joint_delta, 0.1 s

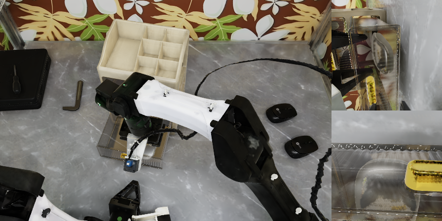R joints 56 134 119 -75 9 -111, 272 59 65, 12 -9 -99, 23 97 -6, 62. L joints -96 91 15 16 -74 32, 139 84 56, 94 -23 -25, -24 7 -97, 21. Camera -125 4 779, 57 0 -82, 0 -100 0

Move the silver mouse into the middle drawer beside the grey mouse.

R500502498499500501499 L500500500500500500499
